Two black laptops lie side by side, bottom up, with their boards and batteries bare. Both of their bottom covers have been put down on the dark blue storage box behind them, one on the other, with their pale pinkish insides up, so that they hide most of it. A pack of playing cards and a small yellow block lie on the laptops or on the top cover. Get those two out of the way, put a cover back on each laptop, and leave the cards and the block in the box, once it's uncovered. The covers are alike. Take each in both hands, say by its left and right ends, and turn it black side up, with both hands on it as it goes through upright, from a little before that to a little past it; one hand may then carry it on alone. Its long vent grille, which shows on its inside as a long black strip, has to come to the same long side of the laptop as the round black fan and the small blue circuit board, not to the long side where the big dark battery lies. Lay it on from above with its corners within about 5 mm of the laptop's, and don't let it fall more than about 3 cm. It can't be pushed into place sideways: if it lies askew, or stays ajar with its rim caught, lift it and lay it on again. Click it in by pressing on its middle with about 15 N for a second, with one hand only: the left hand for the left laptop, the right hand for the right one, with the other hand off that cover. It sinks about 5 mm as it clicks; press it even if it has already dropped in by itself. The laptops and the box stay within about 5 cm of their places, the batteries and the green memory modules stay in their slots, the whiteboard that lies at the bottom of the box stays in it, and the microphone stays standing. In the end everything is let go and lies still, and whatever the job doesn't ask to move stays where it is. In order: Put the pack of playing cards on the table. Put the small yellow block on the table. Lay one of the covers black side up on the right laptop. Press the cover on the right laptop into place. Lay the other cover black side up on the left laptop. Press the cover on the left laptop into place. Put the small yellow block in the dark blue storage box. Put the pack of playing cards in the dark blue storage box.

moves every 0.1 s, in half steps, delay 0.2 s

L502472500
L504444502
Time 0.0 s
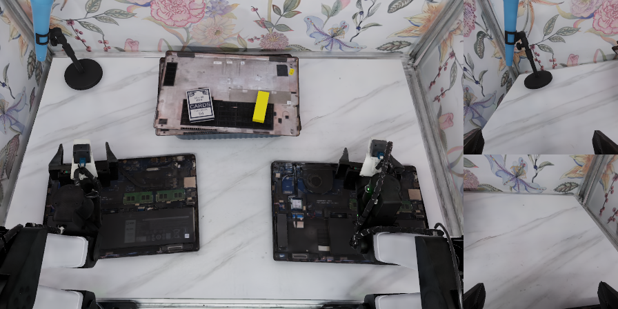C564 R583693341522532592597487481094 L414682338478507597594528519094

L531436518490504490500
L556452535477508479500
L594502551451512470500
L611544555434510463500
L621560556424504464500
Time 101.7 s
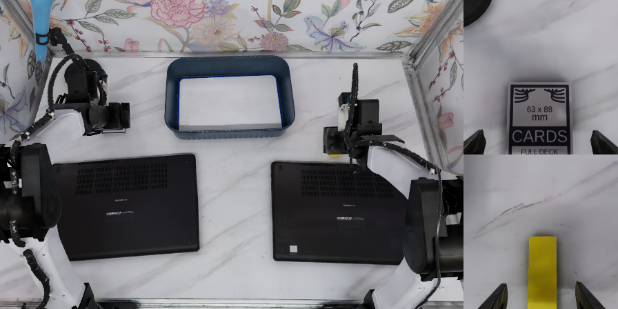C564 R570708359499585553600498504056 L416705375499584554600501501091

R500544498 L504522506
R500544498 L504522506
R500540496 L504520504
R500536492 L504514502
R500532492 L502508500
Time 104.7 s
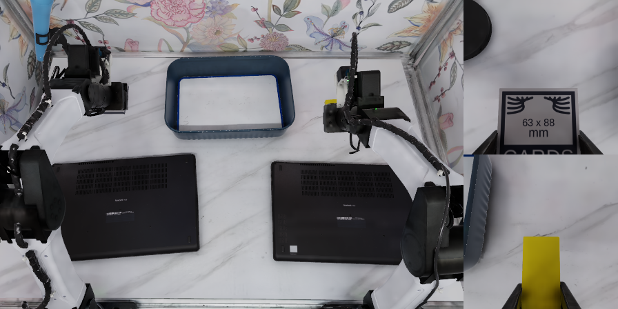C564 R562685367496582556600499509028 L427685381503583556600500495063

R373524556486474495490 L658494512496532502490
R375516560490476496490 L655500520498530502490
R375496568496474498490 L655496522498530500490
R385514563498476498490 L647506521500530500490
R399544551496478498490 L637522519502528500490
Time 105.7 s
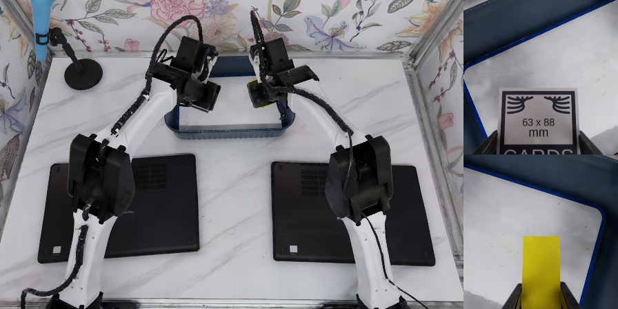C564 R521703387485587546593498536029 L480698384520587546591500459063

R487548519508498502490 L519538525514502495490
R489530515506498502490 L517512525514502495490
R492516510 L513502521512502495490
R494504508 L507500514508500496490
R494502506 L506500510506502498490
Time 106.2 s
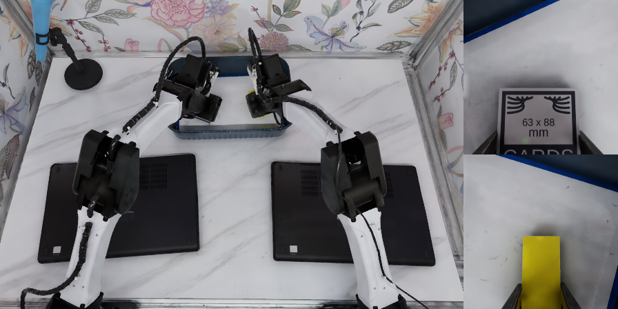C564 R521712389484587548593498536029 L480707385521585548591500459063

R494502504 L506500508
R496504502 L506500508
R496506500 L506500506
R496506500 L504500504
R498504500
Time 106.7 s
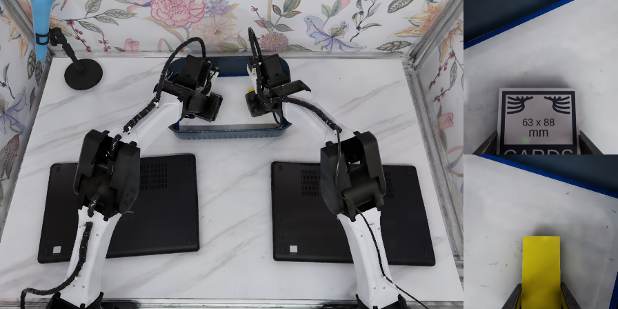C564 R520712390484586549593498536029 L481707386521584549591500459063

hold
R498496500
R498494500
R498494500
R500494500
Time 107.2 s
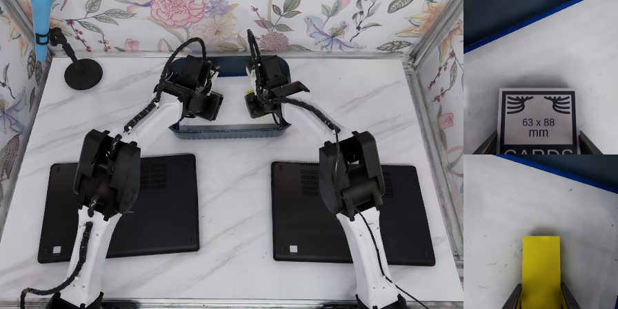C564 R520713389483586548593497536029 L481707387522584550591501459063

R498494500
R500494502
R500494502
R500494502
R500494502
R500494502
R500494502
R500496502
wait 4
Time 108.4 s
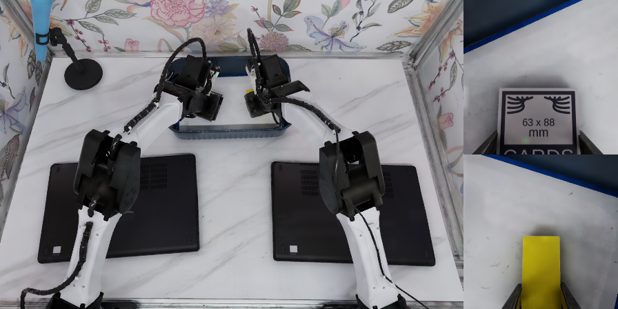C564 R520712390483586549593498537029 L481707387522584550591501459063

R502500498500500500521 L498500500498498500521
R502500500500500500521 L498500500498498500521
R502500500500500500519 L500500500500500500519
hold
hold
hold
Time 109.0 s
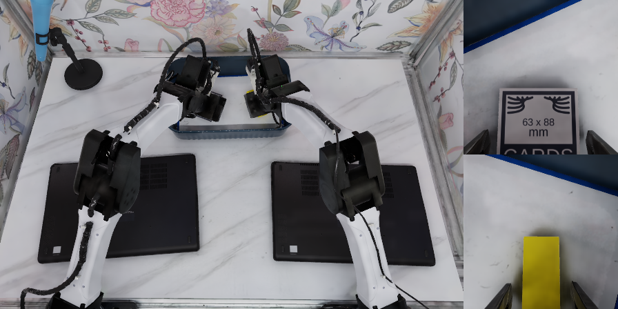C564 R520712390483586549593498537048 L481707387522584550591501459083

R500464498 L500462500
R500426498 L500426500
R504384490 L494384492
R511356481 L489358481
R529362441 L469362442
R544368414 L454360412
R553396398 L447376397
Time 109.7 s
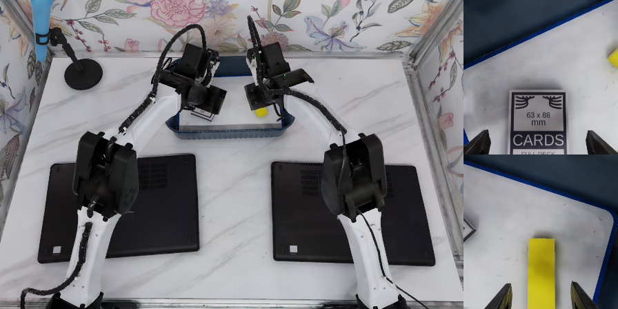C564 R520698388483586548593497537048 L480696385521585548591501459083

R557422403 L445396403
R552452420 L452426422
R545466436 L457444438
R528474465 L474458467506500496500
R515478485506500502500 L487462487506500494500
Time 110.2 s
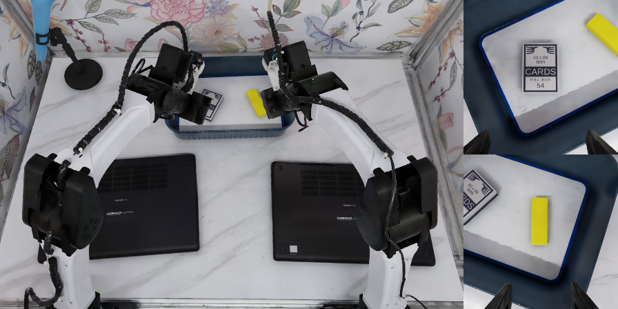C564 R530683369484587546593497537048 L471680366520586547591501459083

R506482498506500502500 L496464500508500494500
R506486498506500502500 L496466500508500494500
R506486498 L496466500508500496500
R506486498 L496466500508500496500
R506484500 L496470500506500496500
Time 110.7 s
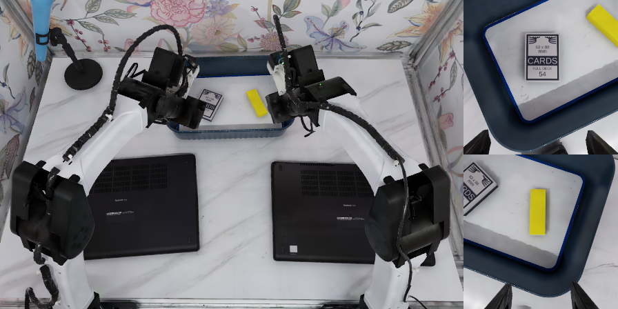C564 R531682367483587547593497538048 L470679364520586547591501459083

R504484502 L496476500506500496500
R502492502 L498490500
hold
R500506498 L502506500
R500506498 L502504500
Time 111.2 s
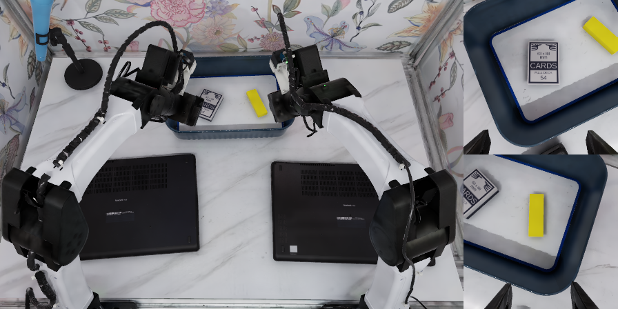C564 R531680368483585550593497537048 L469675364522584550591500459083

R500504498 L500504500
L500504500
L500504500
L500504500
L500504500
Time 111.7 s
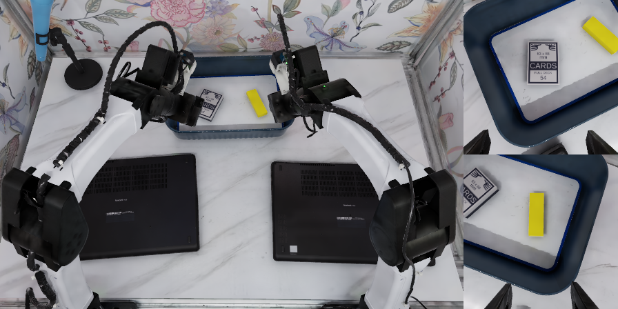C564 R531680367483585549593497537048 L469675364522584550591500459083

L500504500
L500504500
L500504500
L500504500
hold
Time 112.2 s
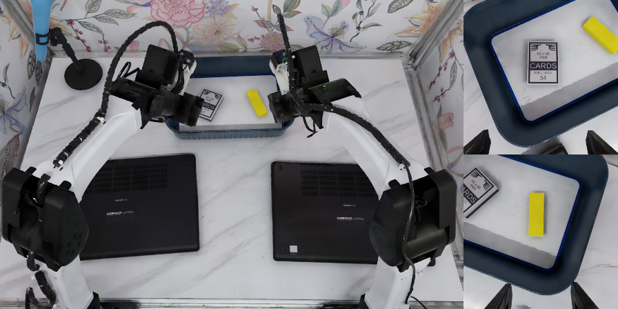C564 R531680367483585549593497537048 L469675364522584550591500459083

hold
L500504500
hold
hold
hold
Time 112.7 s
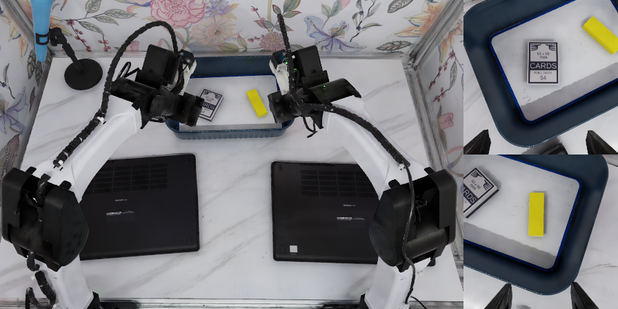C564 R531680367483585549593497537048 L469675364522584550591500459083

done
